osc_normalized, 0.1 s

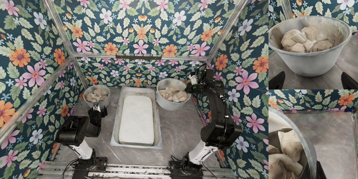R 440 -344 297, 60 15 -79, 6 -99 -15, 8. L 376 344 105, 93 25 -26, 24 -97 -5, 92. Camera -118 34 865, 69 2 -72, 4 -100 1

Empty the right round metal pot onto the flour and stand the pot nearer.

[0.002, 0.074, 0.066, -0.066, -0.087, 0.042, 1.00, 0.000, 0.000, 0.000, 0.000, 0.000, 0.000, -1.00]
